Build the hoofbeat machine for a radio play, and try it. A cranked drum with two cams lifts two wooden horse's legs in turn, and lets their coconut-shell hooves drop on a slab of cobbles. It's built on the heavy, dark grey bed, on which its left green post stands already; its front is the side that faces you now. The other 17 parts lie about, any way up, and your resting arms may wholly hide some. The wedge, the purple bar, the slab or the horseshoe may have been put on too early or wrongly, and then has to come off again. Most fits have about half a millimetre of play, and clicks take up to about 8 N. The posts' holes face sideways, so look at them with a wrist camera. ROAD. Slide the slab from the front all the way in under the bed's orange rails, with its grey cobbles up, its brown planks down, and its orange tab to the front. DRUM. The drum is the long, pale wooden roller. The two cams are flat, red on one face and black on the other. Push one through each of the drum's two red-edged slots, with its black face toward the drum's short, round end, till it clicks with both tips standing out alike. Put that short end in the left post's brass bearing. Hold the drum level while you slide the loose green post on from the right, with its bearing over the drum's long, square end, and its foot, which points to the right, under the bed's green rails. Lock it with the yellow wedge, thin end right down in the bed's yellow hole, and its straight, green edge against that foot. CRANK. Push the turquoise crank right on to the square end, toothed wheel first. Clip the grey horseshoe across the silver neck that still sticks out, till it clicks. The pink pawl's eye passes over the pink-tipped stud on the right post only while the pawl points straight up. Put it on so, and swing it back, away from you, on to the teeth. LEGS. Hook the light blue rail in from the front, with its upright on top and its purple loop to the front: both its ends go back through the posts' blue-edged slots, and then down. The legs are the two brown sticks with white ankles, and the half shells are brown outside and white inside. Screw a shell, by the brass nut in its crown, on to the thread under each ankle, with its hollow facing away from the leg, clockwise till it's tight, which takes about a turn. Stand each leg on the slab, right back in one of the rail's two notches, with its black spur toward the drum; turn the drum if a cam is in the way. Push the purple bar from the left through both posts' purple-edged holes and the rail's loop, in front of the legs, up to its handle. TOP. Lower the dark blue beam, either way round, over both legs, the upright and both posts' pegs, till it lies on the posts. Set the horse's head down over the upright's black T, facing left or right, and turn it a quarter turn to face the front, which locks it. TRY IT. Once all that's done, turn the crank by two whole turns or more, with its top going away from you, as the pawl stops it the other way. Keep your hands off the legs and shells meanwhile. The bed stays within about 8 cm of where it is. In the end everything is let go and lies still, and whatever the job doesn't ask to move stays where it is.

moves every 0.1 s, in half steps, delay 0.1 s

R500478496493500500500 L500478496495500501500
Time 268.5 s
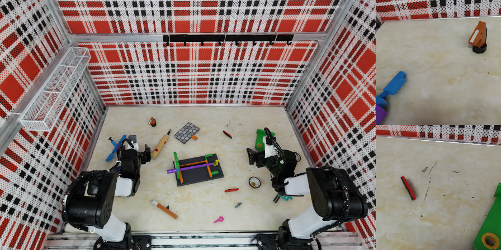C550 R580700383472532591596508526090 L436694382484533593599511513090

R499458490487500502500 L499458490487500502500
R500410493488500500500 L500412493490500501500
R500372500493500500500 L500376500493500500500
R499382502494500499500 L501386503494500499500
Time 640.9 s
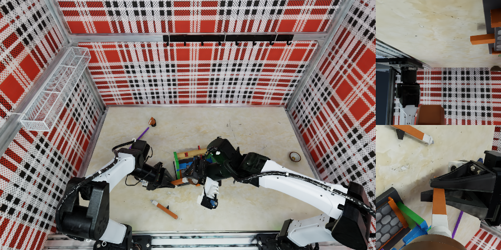C550 R497672331431571511429430509066 L482693333581556484518502598014

R500502500500500500490
R500502500500500500490
R497496501502500501490
R496494502502500501490
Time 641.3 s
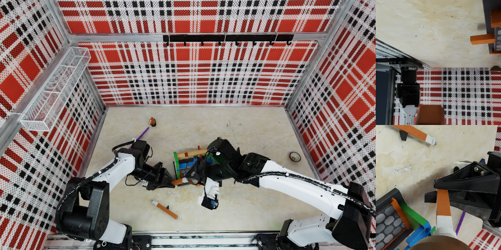C550 R497673330431572511429430510054 L482693333581556484518502598014

R496496502502500501495
R496496502502500501495
R496496502502500501495
R498496503502500501505
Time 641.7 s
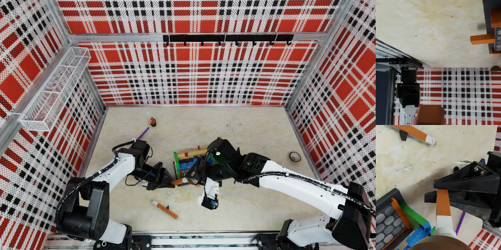C550 R497673330431572511429430510054 L482693332581556484518502598014

R498496503
R498496503
R496496502
R496496502
R496496502
R498496503
R498496503
R498496503
R496496502
R498496503
R498496503
R498496503
R497496501
R496496502
R498496503
R498496503
R496498502
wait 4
R498500499492508502508
R498502496482516503500
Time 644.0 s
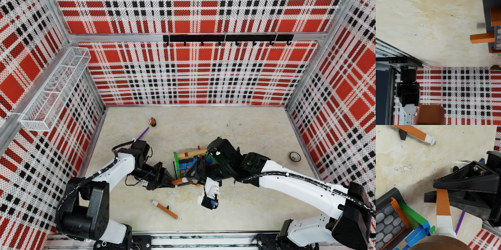C550 R497673331431572511429430510054 L482693333582556485517502598014

R498502496464536507500
R498502496448550509500
R497502498438562510500
R497502498433568512500
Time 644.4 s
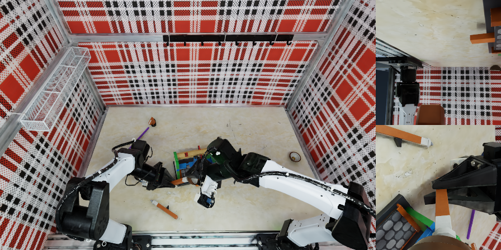C550 R497673331431572511435433536054 L482693333582556485517502598014

R497502498428570511500
R497500498428572511500
R500500500500500500500
R500500500500500500500
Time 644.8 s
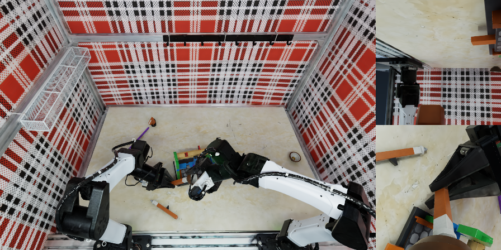C550 R498674331431572510449443565054 L482693332581556484517503598014

R500500500505494499500
hold
hold
R500500500499502502490
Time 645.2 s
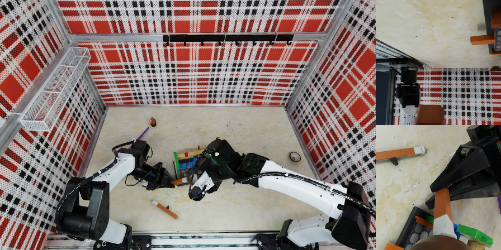C550 R498674331432572510448442563054 L482693332581556484518502598014

hold
hold
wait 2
R498500499489510503490
R498498499482518503490
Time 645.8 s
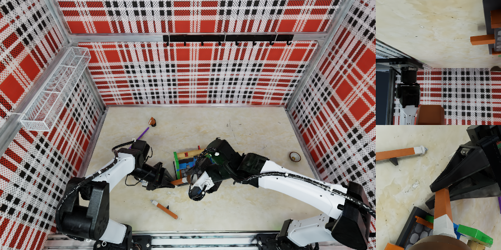C550 R498674331432572510448442563054 L482693332581556484517502598014

R498498499475524504490
R498498499472528504490
R498498499479522504490
R498500499485514503490
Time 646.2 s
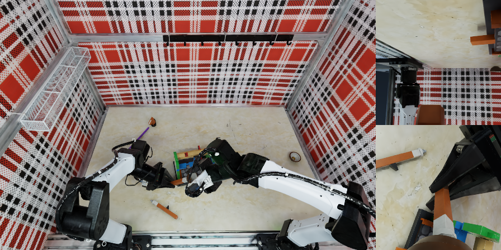C550 R498674331431572510456448573054 L482693332581556485517502598014

R498500499492508502490
R498500499495506501490
hold
hold
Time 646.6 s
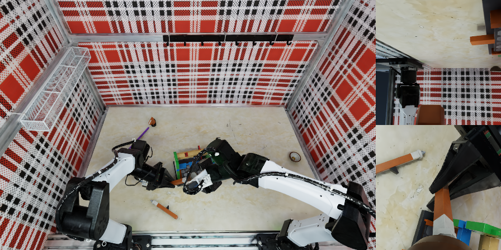C550 R498674331431572510460451577054 L482693333581556485517502598014

hold
R500500500493508500508
R501500503485514503500
R499500502469532505500
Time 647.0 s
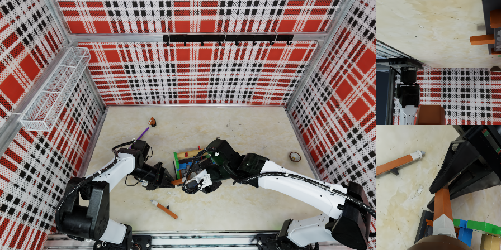C550 R498674331431572510462453580054 L482693333581556485517502598014

R498500503454546508500
R498500503441558510500
R498500503434564510500
R500500500500500500500
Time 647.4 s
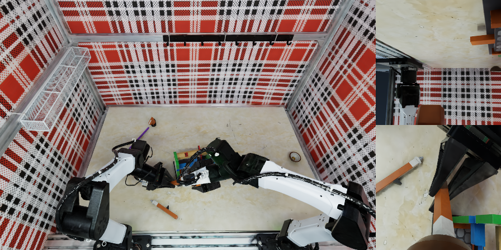C550 R498674330431571509480468593055 L482693332581556484518502598014

R500500500500500500500
R502500501505494499500
hold
hold
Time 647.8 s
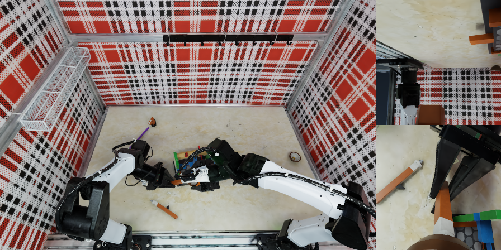C550 R498674330430571509485473595055 L482693333581556485518501598014

R500500500503498499490
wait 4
R499500502493506500490
R499500502485516503490
R499498502477524503490
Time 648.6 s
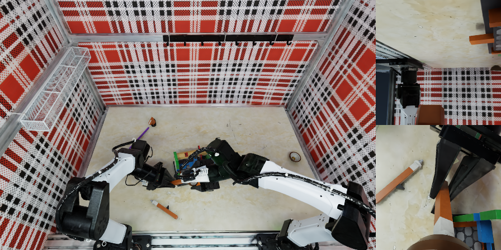C550 R498674330430571509485474595054 L482693333581556485518501598014

R499498502472528504490
R499498502475524504490
R499498502482518503490
R501500503486514501490
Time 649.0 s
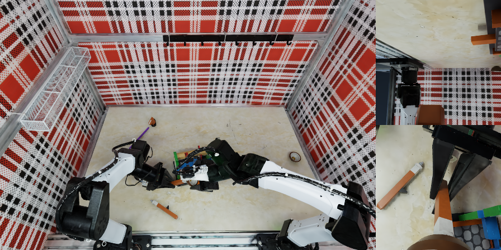C550 R498674330430571509492480598054 L482693332581556484518502598014

R500500504490512501490
R501500503490510501490
R500500504490510501490
R501500503493508500490
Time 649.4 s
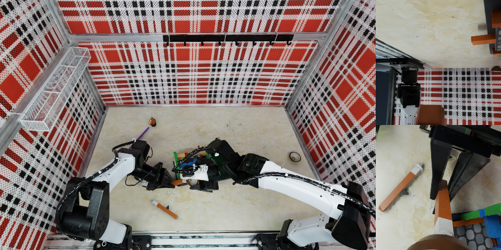C550 R498674330430571509495483598054 L482693332581556484518502598014

R499500502496506500490
hold
hold
hold
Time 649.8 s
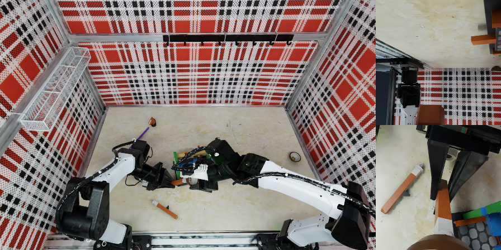C550 R498674330430571509498486599054 L482693332581556484518502598014

R500500504495508501490
R500498504487514502490
R500498504482520503490
R498498503477522503490
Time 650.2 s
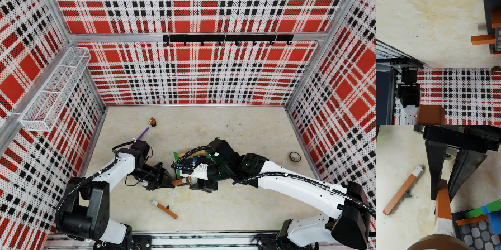C550 R498674330430571508503491600054 L482693332581556484518502598014

R498498503482518503490
R498498503489514503490
R499500502494508503490
R499500502496506502490
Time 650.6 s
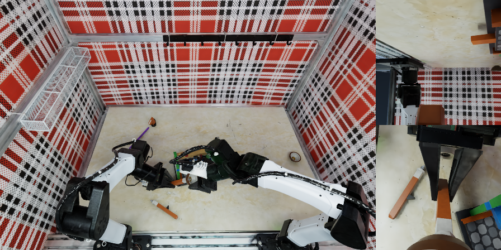C550 R498674330430571508508497600054 L482693332581556484518501598013

R498500503496506502490
hold
R498500503492510502490
R498500503486516504490
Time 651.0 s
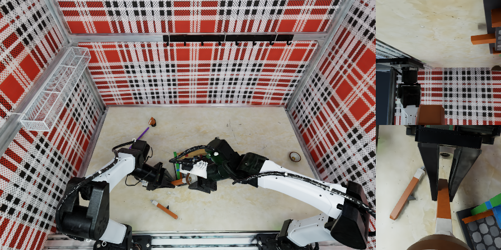C550 R498674330430571508510498600054 L482693332581556484518501598013

R498500503484518504490
R498498503482520503490
R500500504486516504490
R499498506492512502490
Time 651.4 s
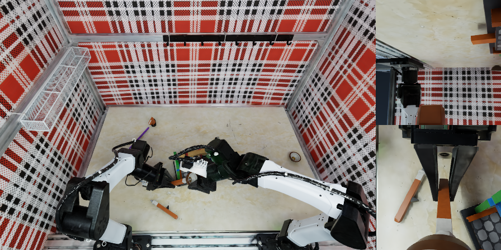C550 R498675329430571508516505599054 L482693332581556484518501598014

R499500506495510501490
R498500503495508501490
R500500504496508502490
R499500506497506501490
